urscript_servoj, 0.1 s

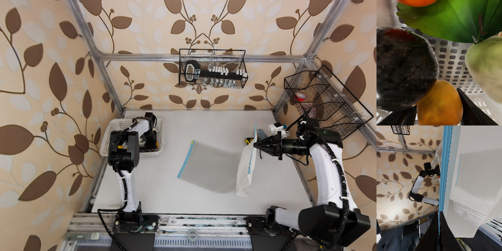R joints -15 73 79 -86 -65 12, 238 -210 323, 30 86 -41, -15 -38 -91, 3. L joints -3 121 88 -52 0 -102, 413 286 32, 8 0 -100, 99 15 8, 64. Camera -123 62 889, 63 1 -78, 1 -100 0
servoj([-0.2601, 1.2731, 1.3750, -1.4954, -1.1422, 0.2091]) # right
rq_move(247) # right
servoj([-0.0471, 2.1104, 1.5280, -0.9123, 0.0018, -1.7774]) # left
rq_move(79) # left

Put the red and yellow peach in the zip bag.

rq_move(255) # right
rq_move(95) # left
